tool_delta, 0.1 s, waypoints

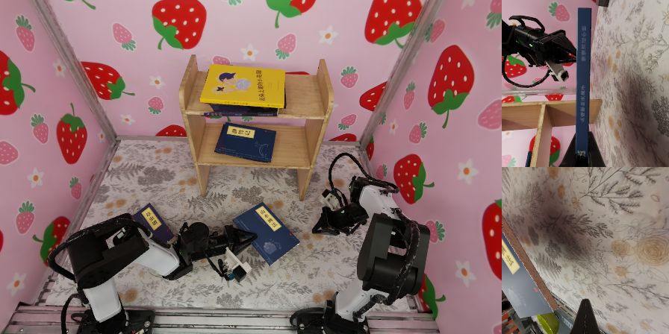R 220 772 373, -59 81 1, 81 59 -3, 0. L 16 756 340, 94 17 31, -14 98 -11, 8. Camera 872, 1 77 64, 100 -1 0

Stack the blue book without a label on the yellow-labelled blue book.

R501500498499501499501 L502503501500500499492
